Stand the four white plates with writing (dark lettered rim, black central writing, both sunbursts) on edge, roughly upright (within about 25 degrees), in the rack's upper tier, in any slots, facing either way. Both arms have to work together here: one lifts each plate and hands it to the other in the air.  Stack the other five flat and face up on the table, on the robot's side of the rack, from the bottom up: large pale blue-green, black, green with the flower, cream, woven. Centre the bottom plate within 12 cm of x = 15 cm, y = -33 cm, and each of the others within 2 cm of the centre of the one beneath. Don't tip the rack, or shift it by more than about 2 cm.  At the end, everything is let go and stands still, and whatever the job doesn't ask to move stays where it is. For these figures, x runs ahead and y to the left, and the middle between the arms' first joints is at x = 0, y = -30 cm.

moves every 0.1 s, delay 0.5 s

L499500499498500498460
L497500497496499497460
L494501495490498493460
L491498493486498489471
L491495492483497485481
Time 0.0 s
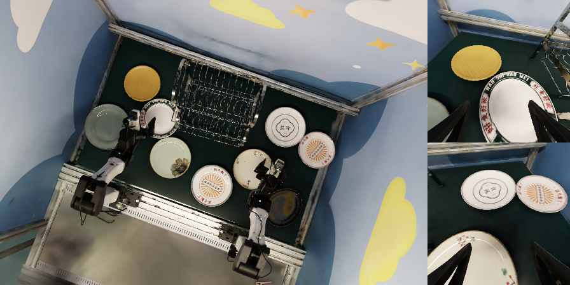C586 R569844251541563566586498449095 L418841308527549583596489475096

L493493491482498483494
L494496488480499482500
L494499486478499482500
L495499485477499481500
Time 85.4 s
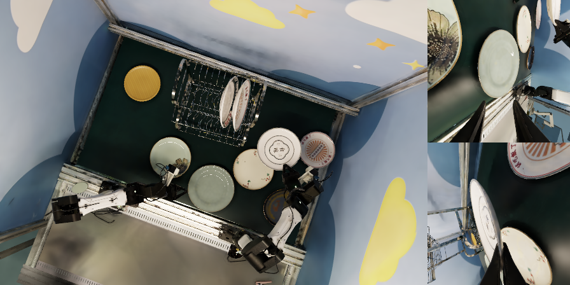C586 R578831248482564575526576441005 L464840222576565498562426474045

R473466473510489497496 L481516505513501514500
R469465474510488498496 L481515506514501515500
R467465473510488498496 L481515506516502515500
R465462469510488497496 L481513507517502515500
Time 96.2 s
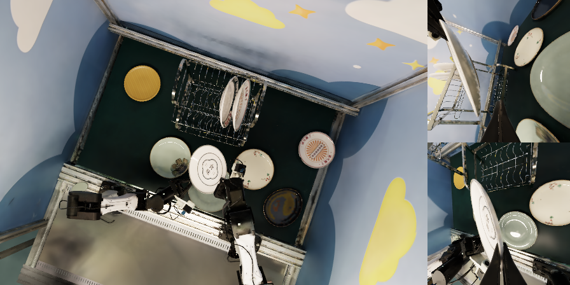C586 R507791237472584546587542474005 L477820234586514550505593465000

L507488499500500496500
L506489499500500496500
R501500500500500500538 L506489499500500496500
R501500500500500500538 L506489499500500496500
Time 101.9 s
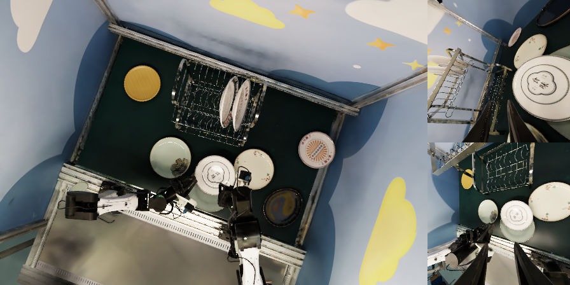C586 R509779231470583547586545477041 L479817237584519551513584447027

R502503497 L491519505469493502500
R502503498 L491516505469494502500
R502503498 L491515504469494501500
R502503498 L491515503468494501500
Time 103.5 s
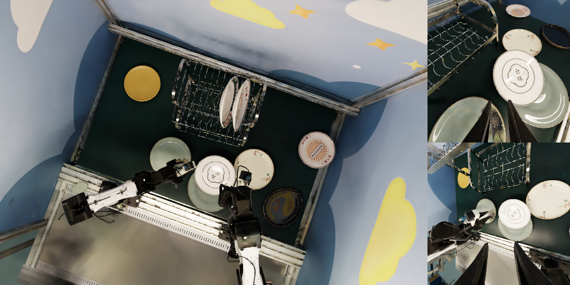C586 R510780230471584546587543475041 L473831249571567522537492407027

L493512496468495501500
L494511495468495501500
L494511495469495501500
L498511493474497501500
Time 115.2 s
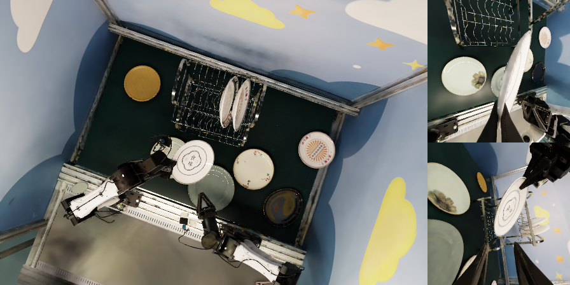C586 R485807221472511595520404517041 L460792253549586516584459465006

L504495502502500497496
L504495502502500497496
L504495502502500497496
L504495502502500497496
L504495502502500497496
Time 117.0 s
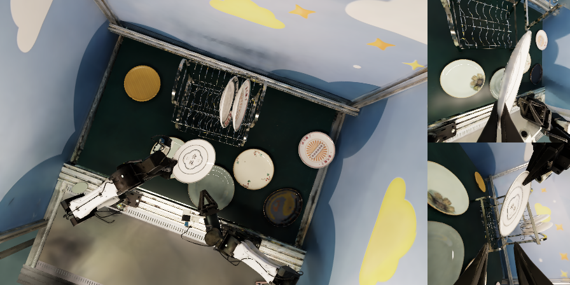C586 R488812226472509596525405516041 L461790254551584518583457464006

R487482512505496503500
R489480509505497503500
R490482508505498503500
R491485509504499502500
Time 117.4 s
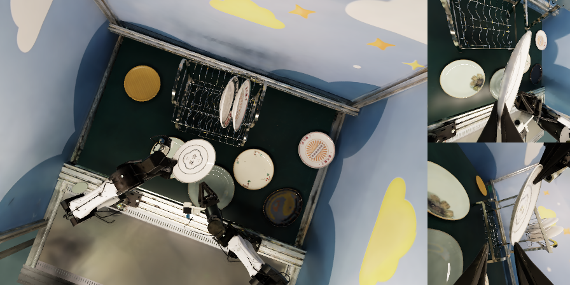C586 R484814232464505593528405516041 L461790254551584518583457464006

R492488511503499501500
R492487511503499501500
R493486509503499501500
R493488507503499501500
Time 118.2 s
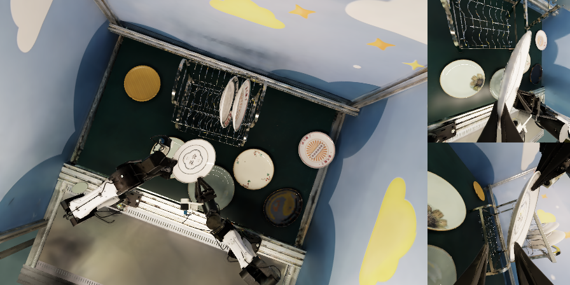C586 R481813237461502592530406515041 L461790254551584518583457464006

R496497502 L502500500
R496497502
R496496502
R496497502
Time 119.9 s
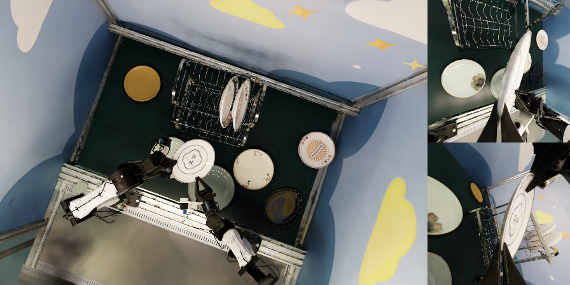C586 R481810238461500592531406513005 L460790254551584519583458464006

R497498500 L502501499
R497498500 L502500498
R497498500 L502500498
R497498500 L502500499
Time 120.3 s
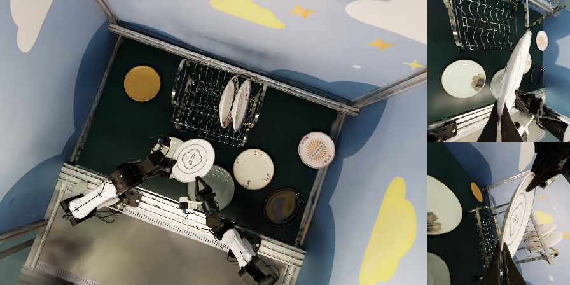C586 R481810238462501592530405513005 L460790254550584519583458464006

R497498500 L502500499
R497498500 L502500498
R497498500 L502500498
R497498500 L502500498499500500538
R498497500 L502500498499500500538
R498496499 L500502498499501501525
R499490499504500503496 L493507496498500505500
R499490499504500502496 L493508496498501506500
R499490499504500502496 L492508496498501506500
R499490498504499502496 L492508495498501506500
R499490498504499502496 L489503494498501506500
R499490498504499502496 L485498493498501506500
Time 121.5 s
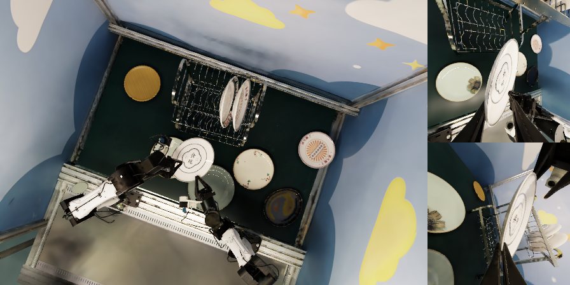C586 R481812239461504592529406516005 L463788255555581520581454464042

R499490498504500502496 L481491492497501506500
R499490498504500502496 L478486490497501506500
R500493499503500501496 L476487489497501506500
R501496499 L476493489497501508500
L476497490497501509500
R501498499 L478502490496501509500
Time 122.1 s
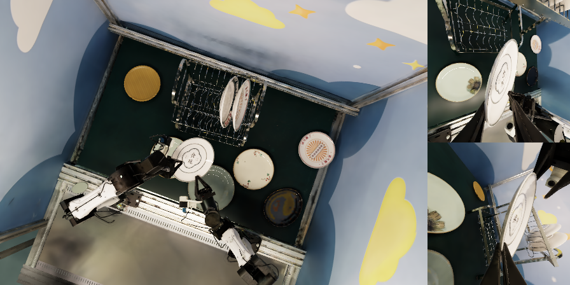C586 R480812239461502592530406515005 L463787255555581521581454464042

R502495499 L478506491496501510500
R503487499505501504496 L475512492495501513500
R503480499507501506496 L474513493495500514500
R503478500508501507496 L474513493495500515500
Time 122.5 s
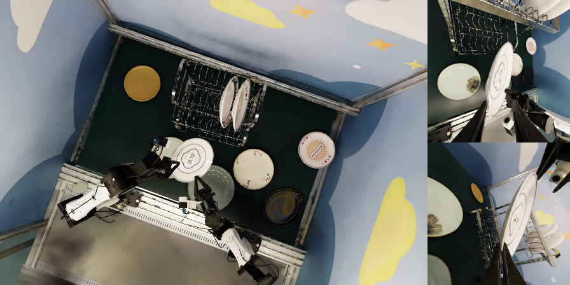C586 R480811239461502592530406515005 L461779254558578521579451463042

R504478500508502507496 L475517493495500515500
R504478500507502508496 L477521494495500516500
R505477500508502508496 L478524495495499516500
R505476500508502508496 L478524495495499516500
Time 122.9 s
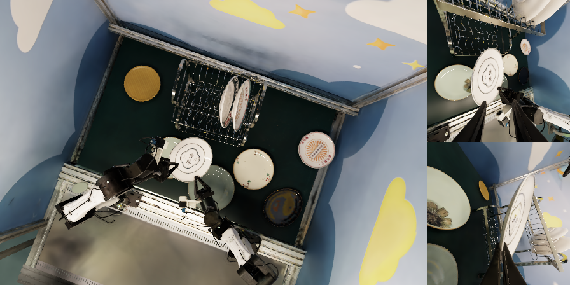C586 R479816238460509591524405519005 L460774253562575521576448462042

R505476500508502508496 L479523495495499515500
R505476500508502508496 L479523495495499515500
R505476500508503508496 L479523496495499515500
R505476500508503508496 L479523496495499515500
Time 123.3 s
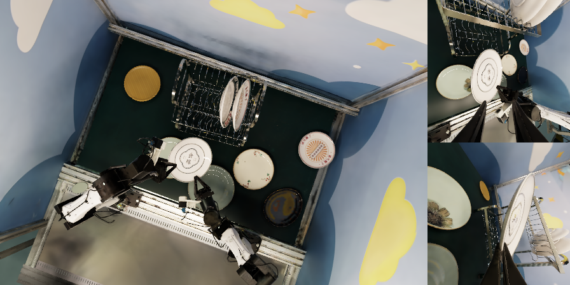C586 R479816238459509591523405520005 L459773252562575521576448461042

R505476500508503508496 L479523496495499515500
R504476500508502508496 L479523496495499515500
R505476500508502508496 L479523496495499515500
R505476500508502508496 L481522495495500514500
R505476500508502508496 L484519495495500513500
R505476500508502508496 L487516495496500511500
R505476500508502508496 L488514496496499509500
R505477500508502508496 L488513495497499508500
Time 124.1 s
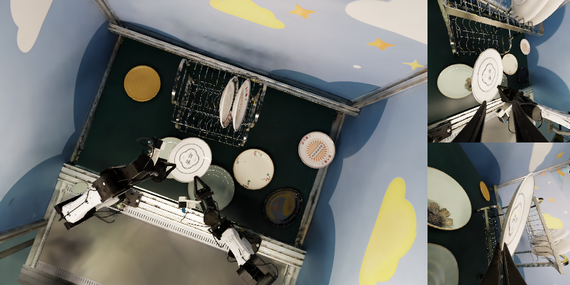C586 R479816238459509591523405520005 L458774252561577521577449462042

R504479500507502507496 L488512495497499508500
R504484500505502506496 L488512495497499508500
R504489500503502504496 L489512495496499508500
R503491500503501504496 L489512495496500508500
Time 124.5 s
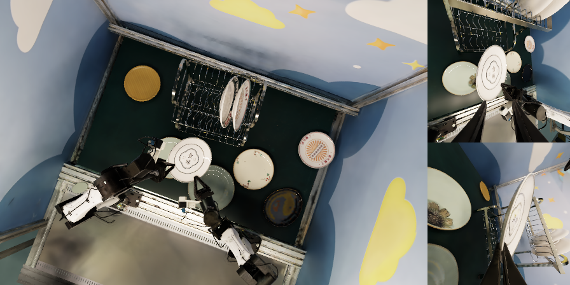C586 R479815238459508591524405519005 L457776252557579520579452462042

R503492500503501503496 L489512494496500508500
R503493500502501503496 L489512495496500508500
R502493500502501503496 L489512495496499507500
R502493500502501503496 L489512495496499507500
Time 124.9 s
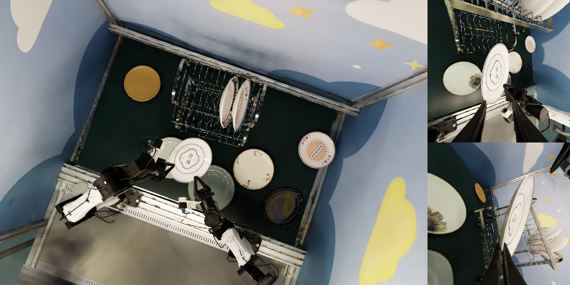C586 R479812238459503591527405516005 L457776252557580520579453462042

R502494500502501503496 L490512495496499507500
R503494500502501503496 L490512495496499507500
R503494500502501503496 L489513493499501508500
R502494500502501503496 L488513491501503508500
R502494500502501503496 L487516488507507509500
R502494500502501503496 L485517484512510510500
R502494500502501503496 L483517482517513509500
R503494500502501503496 L483515485520513509500
R503494500502501503496 L483515488522513509500
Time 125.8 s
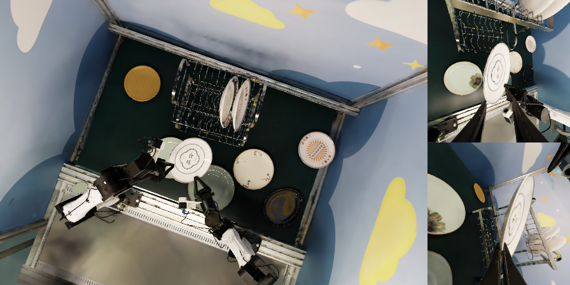C586 R479812238459503591527405515005 L456776253556580521580454461042

R502494500502501503496 L485515491523513509500
R502495500502501503496 L485517493523512509500
R502495500502501502496 L484517494524512508500
R501487501501501505496 L484516495524511508500
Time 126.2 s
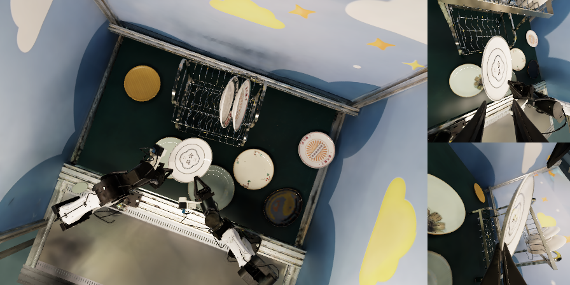C586 R479812238459503591528405515005 L454779247556579525575463445042

R500480501499501507496 L484516496525511507500
R498466502497501512496 L486515498524509507500
R495453503496501516496 L486515500522508507500
R492449504495501517496 L488513501520506507500
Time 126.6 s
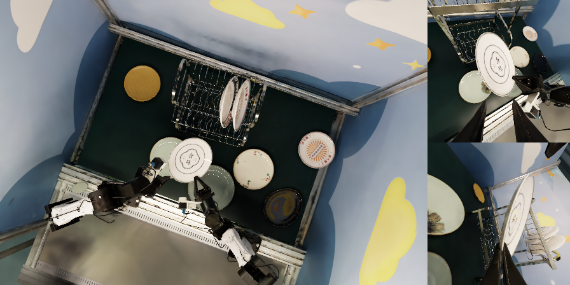C586 R479811238460502591528405514005 L452781242559574533566480428042

R492452503494501517496 L488514501519506506500
R492459504491501515496 L488516500518506506500
R493463504490501515496 L488516501518505506500
R495474503491501511496 L490513502514503506500
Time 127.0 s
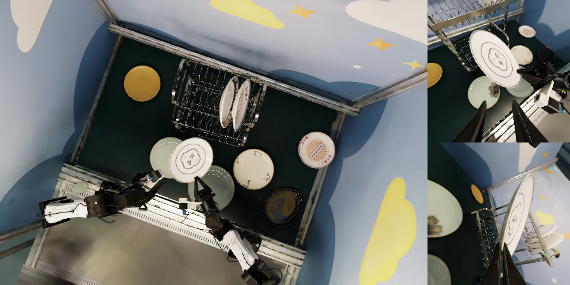C586 R479804238460499592536408515005 L449784239563566541556498417042

R496472502492500512496 L493514501514503506500
R496467501492500513496 L495517500515504507500
R494457502492500515496 L496521498516505507500
R495463501495500512496 L495518500513503507500
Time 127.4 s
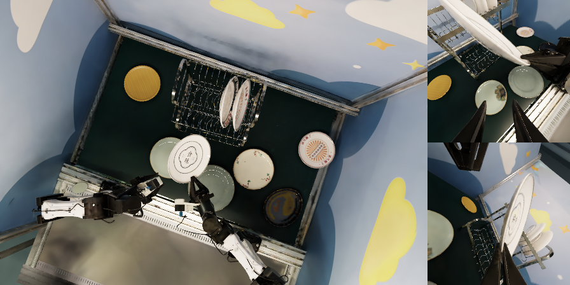C586 R477787239461496592552416518005 L447786237567558546549513414042

R495463501495501513496 L498516500513503506500
R494469502492501512496 L500516499515504506500
R492464503491500513496 L501521496516506506500
R494471503493500510496 L500519498513504506500
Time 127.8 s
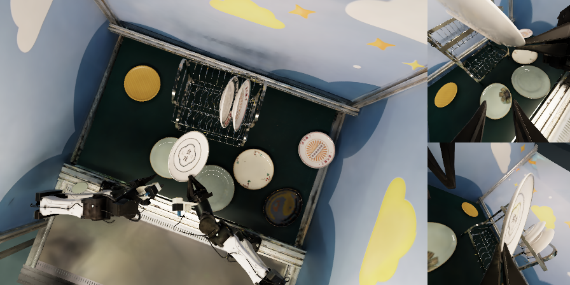C586 R475778240462497593562425523005 L446788236569553549543525413042

R495470503493501511496 L500516499514503506500
R493471503492501511496 L502515498515504505500
R490465504491500513496 L503520495517506506500
R493473503493500510496 L500518498513504506500
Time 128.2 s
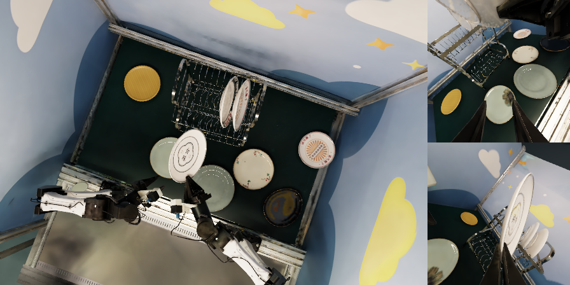C586 R474765240463495593572436525005 L447791234572547550537536414042

R498473507493500512496 L502517497515505505500
R500473513491500514496 L504518495517506504500
R499476515491500513496 L503521494517506505500
R505481524491500515496 L504521494518507506500
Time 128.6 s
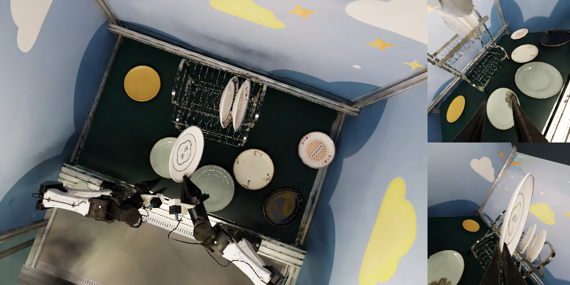C586 R472753241465495593580447527005 L449794232575542551530547417042

R510488530491499515496 L505517495519507505500
R509494531491498514496 L505517495518506504500
R507496534491497513496 L505518493518507504500
R505496534491495513496 L506518493518507504500
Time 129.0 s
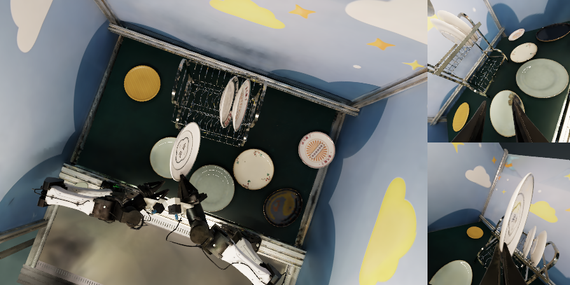C586 R472742244467494594588462528005 L451799229578537550523558422042

R505493534492495512496 L505517493517507504500
R506494536493495510496 L506517493517507504500
R505496537493495507496 L506516493517508504500
R505497539493495505496 L507518493517508504500
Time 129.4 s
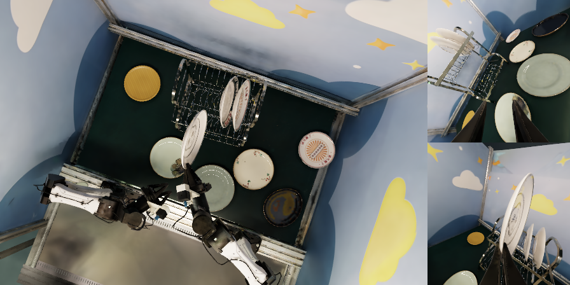C586 R478738254472495596594479526005 L454803226582531549515570431042

R506501540492495504496 L511519495515507504500
R507505540491495503496 L515519497513507504500
R505507533492495502496 L515516497510506504500
R505512529491496502496 L513512501506504503500
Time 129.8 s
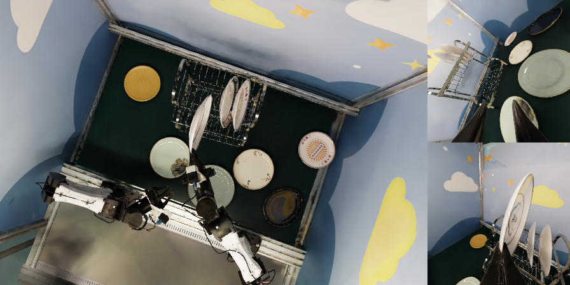C586 R482736267472499596596491528005 L456807224585524547509580441042

R504516524491496502496 L511509500503503502500
R504514520492496502496 L508509501501502502500
R504512518494497502496 L504510500501502503500
R504509515495497502496 L501511499501502503500
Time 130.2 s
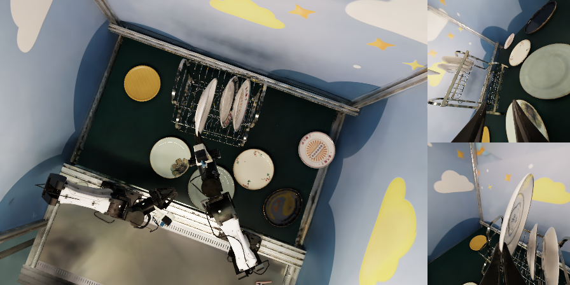C586 R486737281472505596596498528005 L460811224587520545504588452042

R503506512496498502496 L499511499501502503500
R503503510497498502496 L498512499500501504500
R502501509 L497514500500501505500
R502499508 L497515500500500505500
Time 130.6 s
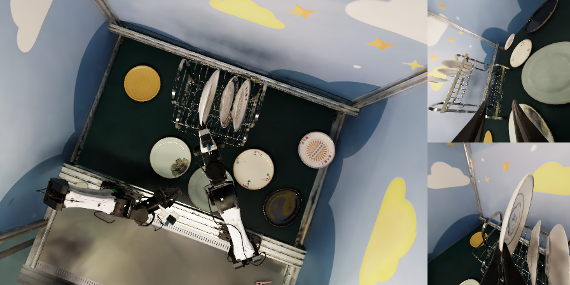C586 R489744288470514595595502530005 L464811224588519544504589455042

R502499508499499501496 L497516500500500505500
R502499508 L497515501500500505500
R503499509499499501496 L497515500500500505500
R503499508 L497516500500500506500
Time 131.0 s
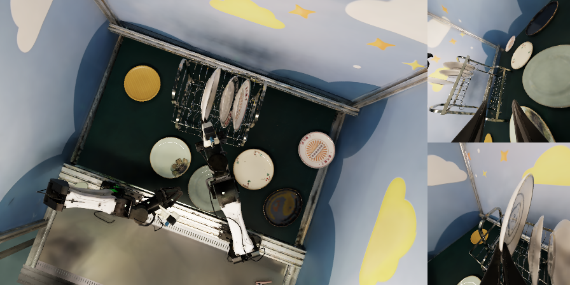C586 R490747291469518594595506530005 L464810224588517543505589455042

R502498506 L497516500500500506500
R501497504 L497516500500501506500
R500496502 L497516500500501506500
R500495502 L497516500500500506500
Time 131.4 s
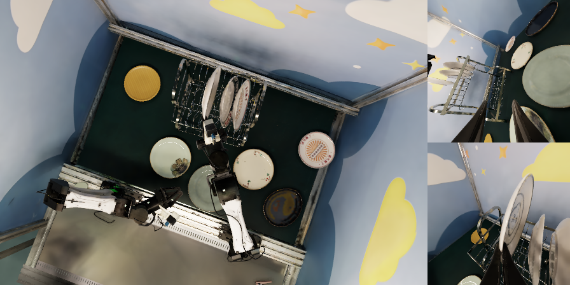C586 R490749292469519593595507530005 L464810224588517543505589455042

R500495502 L496515500501500505500
R500495503 L496515500501500506500
R501495503 L497516500500501506500
R500495502 L497516500500501506500
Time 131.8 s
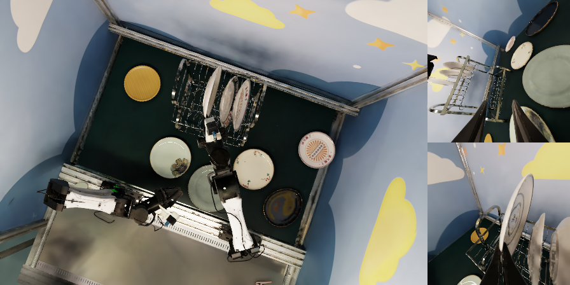C586 R491749293469520593595508530005 L464810224589517543505589455042

R500495503 L497516500500500505500
R500495503 L496515500501500505500
R500495503 L496515500501500505500
R500495503 L496516499501500506500
R500495503 L496516499500500506500
R501496502 L496516500500500506500
R501498501 L496516501500500506500
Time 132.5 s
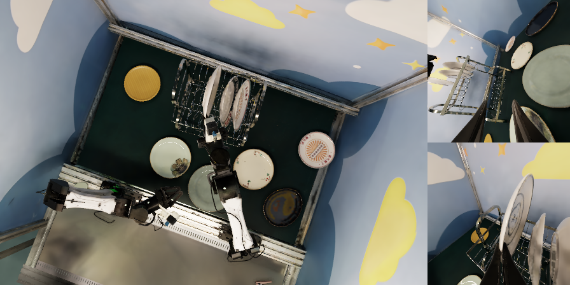C586 R491749293469520593595508530005 L464810224589517543505589454042

L496516500500500506500
L496516499500500506500
L496516499500500506500
L496516500500500506500
L496516500500500506500
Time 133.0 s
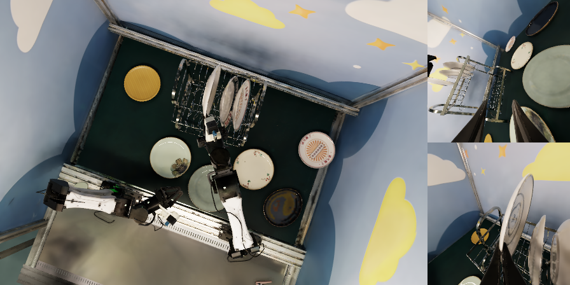C586 R491748294468519593595508531005 L464810224589517543505589455042

L496516500500500506500
L496516499500500506500
L496516500500500506500
L496516500500500506500
L496516500500500506500
R502506501499500500496 L497516499500500506500
R502513502498500501496 L497516499500500506500
R504523502497500502496 L497515500500500505500
R504533503496500503496 L497514501500500505500
R503534501495500503496 L497514501500500505500
R502523497497500503496 L497514500500500505500
R500507494501500503496 L497514499500500505500
R498502494502500502496 L497514499500500505500
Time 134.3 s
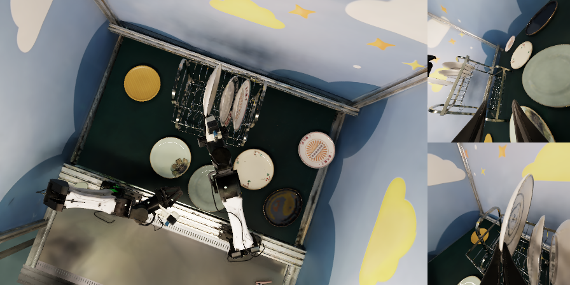C586 R492750295468520593595508531005 L464810224588518543504589455042

R497503494501500500496 L497514500500500505500
R495508494499500497496 L497514501500500505500
R494511494498500495496 L497514501500500505500
R493514495497500494496 L497514499500500505500
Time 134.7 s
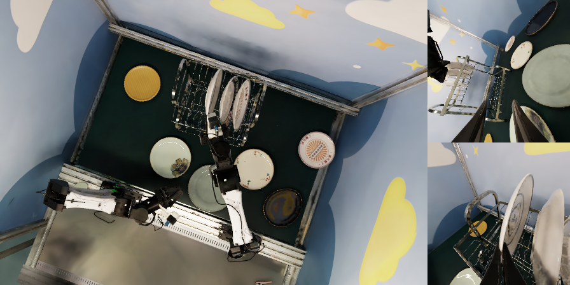C586 R492765297469529590595510530005 L464810224588518543504589455042

R494514495496500495496 L497514499500500505500
R495513495496500496496 L497514500500500505500
R496512496496500498522 L497514501500500505500
R496512496496500498522 L497514500500500504500
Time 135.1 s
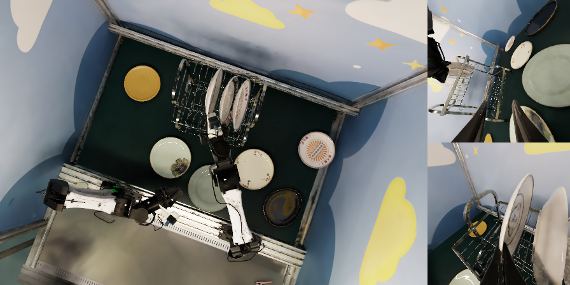C586 R492765297469528591595509530005 L464810224588518543504589455042

R496513496496500499517 L497514499500500505500
R499520495493501498500 L497514500500500505500
R501524495491502498500 L497513500500500504500
R501527494489502498500 L497513500500500504500
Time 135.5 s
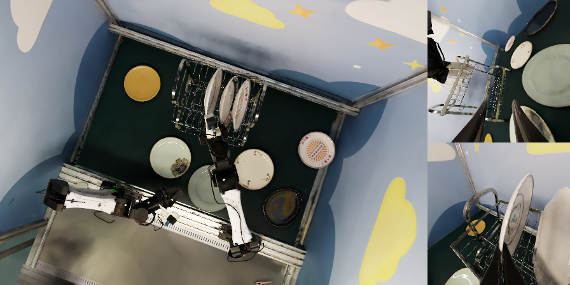C586 R492765297470528591595505530009 L464810224588518543504589455042

R501529494489502498500 L497513500500500504500
R501529494489502498500 L497513500500500504500
R503529490489502498500 L497513500500500504500
R504528486488501498500 L497513500500500504500
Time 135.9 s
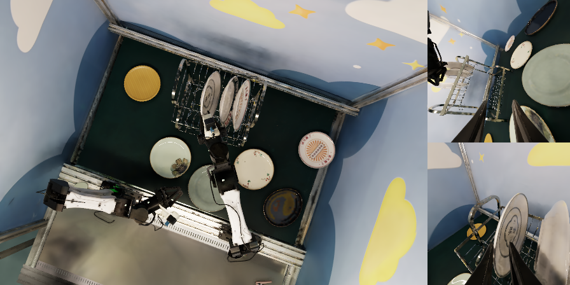C586 R490761297468523592595504532026 L464811224588518543504589455042

R507524474488501498500 L497513500500500504500
R510522463488501498500 L497513500500500504500
R515522455486502499500 L498511500500500504500
R519523453485503500500 L499508500500500503500
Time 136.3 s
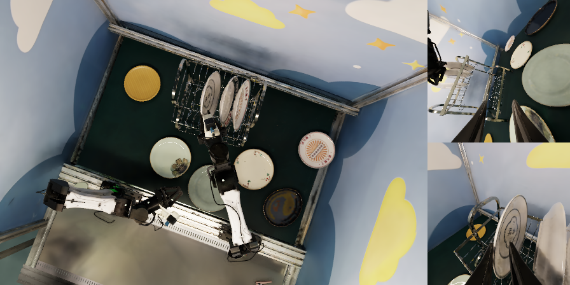C586 R490760298469522592595503531026 L464811224588518543504589455042

R516531465484503500500 L499505500
R524545472482507505500 L499504500
R530556478480510510500 L499504500
R539564481479514514500 L500503500
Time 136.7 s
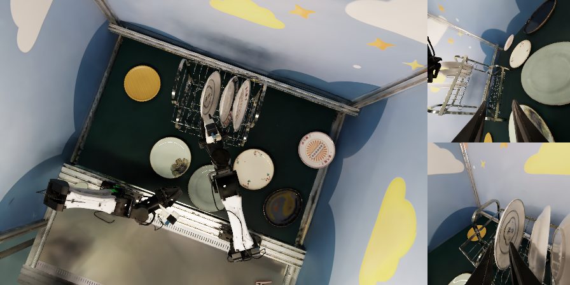C586 R492754290468519593595503532026 L464813224588520543502589455042

R543556482482516518500 L500503499
R531546487485513515500 L500503499
R531544487486514516500 L500503499
R533546487486515517500 L500503500
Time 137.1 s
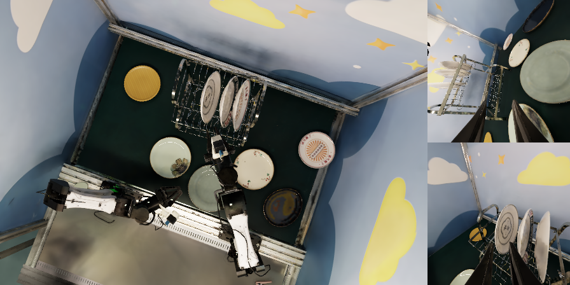C586 R499751280472517594596506528026 L464813224588520543502589455042

R529549489485513514500 L500503500
R532549488485514516500 L500502500
R534548486485514518500 L500502500
R529549488485512515500 L500502500
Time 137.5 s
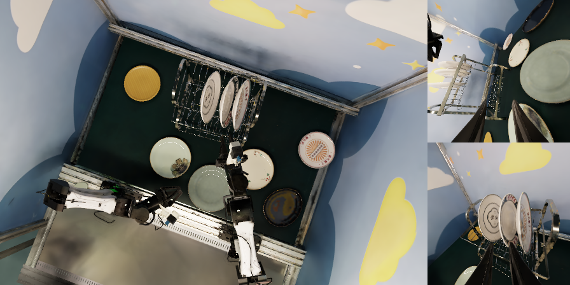C586 R510755276481516597596521516026 L464813224588520543502589455042

R531551487485513516500 L500502499
R531555486485514518500 L500502499
R528556488485512516500 L500502499
R529560487485513517500 L499502500
